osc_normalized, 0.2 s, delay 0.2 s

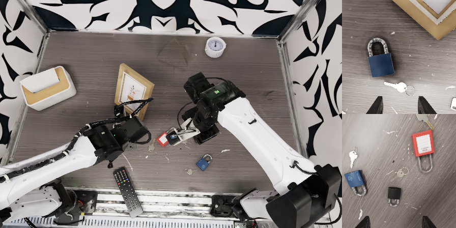R 234 -128 137, -9 15 -98, 85 53 0, 59. L 219 121 67, 33 10 -94, 10 -99 -7, 42. Camera 66 -47 777, 34 0 -94, 3 -100 1

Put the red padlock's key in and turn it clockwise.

[0.000, 0.000, 0.000, 0.000, 0.000, 0.000, -0.25, -0.078, -0.096, -0.030, -0.020, -0.131, -0.130, 0.13]
